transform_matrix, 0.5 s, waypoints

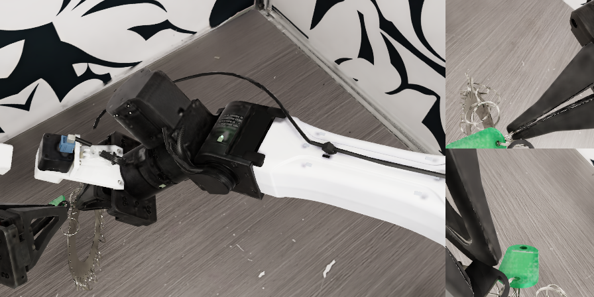R 423 1 230, 39 71 -59, 88 -48 0, 2. L 417 43 258, 22 -79 -57, -78 -49 38, 17. Camera 136 -4 753, 41 -30 -86, -59 -81 0
right matrix: 0.286 0.877 0.387 0.423 0.514 -0.481 0.710 0.001 0.809 -0.005 -0.588 0.230; gripper: 0.002
left matrix: 0.581 -0.783 0.224 0.417 -0.362 -0.495 -0.790 0.043 0.729 0.377 -0.571 0.258; gripper: 0.017

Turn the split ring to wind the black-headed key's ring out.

right matrix: 0.229 0.844 0.485 0.422 0.353 -0.536 0.766 0.003 0.907 -0.004 -0.421 0.231; gripper: 0.000
left matrix: 0.569 -0.780 0.259 0.415 -0.376 -0.527 -0.762 0.047 0.731 0.337 -0.593 0.259; gripper: 0.001
